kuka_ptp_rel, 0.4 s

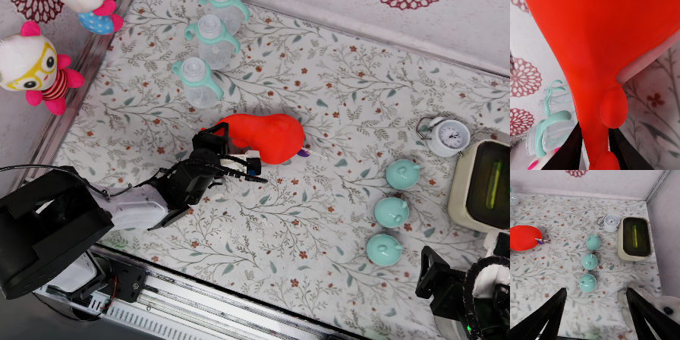R joints -5 46 52 -54 -7 -7, 236 -303 233, 69 6 -72, 10 -100 0, 82. L joints -33 106 30 46 -26 67, 379 149 51, 90 -6 -44, -44 -12 -89, 34. Camera 156 7 762, 22 6 -97, 31 -95 1

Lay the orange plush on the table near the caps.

R: GRIP(83.2)
L: PTP_REL {A1 -0.01, A2 0.07, A3 0.15, A4 -0.20, A5 0.25, A6 0.19}
L: GRIP(58.2)
